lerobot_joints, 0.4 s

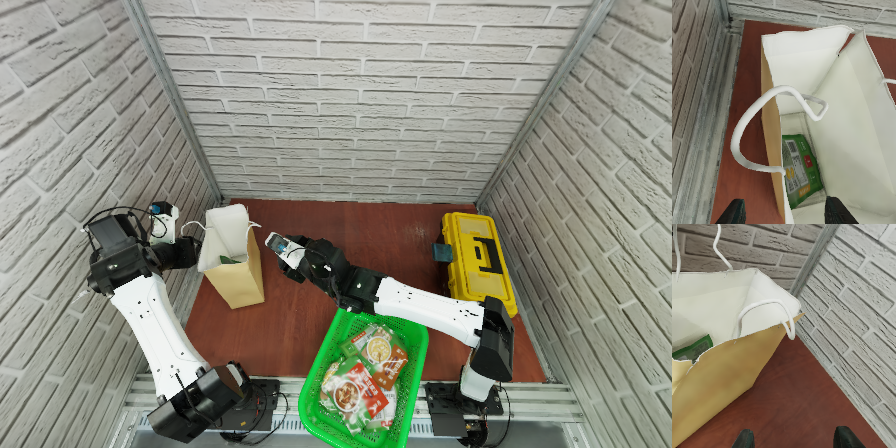R joints 66 104 91 -3 18 -22, 282 185 322, 67 71 -24, 73 -54 42, 39. L joints 41 69 86 -68 30 24, 273 422 325, 73 -2 -68, 6 -99 10, 41. Camera -99 60 890, 63 0 -78, 2 -100 2
{"right_j1.pos": 66.0, "right_j2.pos": 104.2, "right_j3.pos": 91.4, "right_j4.pos": -2.6, "right_j5.pos": 18.4, "right_j6.pos": -21.6, "right_grip.pos": 44, "left_j1.pos": 40.8, "left_j2.pos": 69.4, "left_j3.pos": 86.2, "left_j4.pos": -67.7, "left_j5.pos": 30.0, "left_j6.pos": 23.8, "left_grip.pos": 47}

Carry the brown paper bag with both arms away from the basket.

{"done": true}
